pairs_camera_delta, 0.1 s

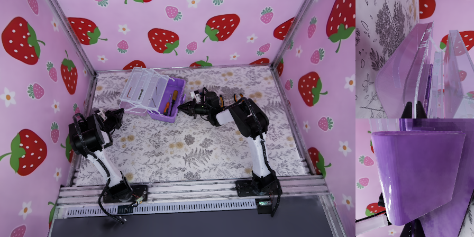R 12 -57 1068, -95 -9 29, 20 53 83, 4. L -301 -43 1082, 41 -66 63, 4 -67 -74, 4. Camera 971, -3 -49 -87

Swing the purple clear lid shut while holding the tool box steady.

R: grip=-4 | L: position x=+1 y=-3 z=-7 rotation rx=+1.2 ry=-2.4 rz=+1.4 grip=-4
